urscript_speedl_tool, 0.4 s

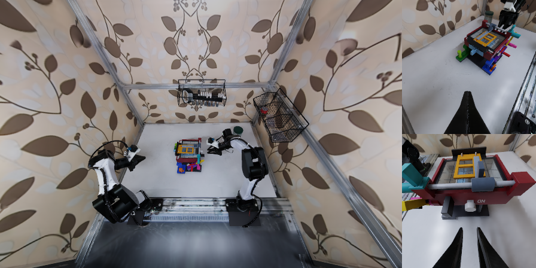R 43 770 473, -84 55 0, 4 6 100, 24. L -379 672 365, 61 56 56, 67 0 -74, 0. Camera 896, -2 77 64, 100 2 0

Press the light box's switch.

speedl(in_tool([0.001, 0.000, 0.022, 0.00, 0.02, -0.01]), a=5) # right
rq_move(190) # right
speedl(in_tool([0.000, 0.000, 0.000, 0.00, 0.00, 0.00]), a=5) # left
rq_move(255) # left
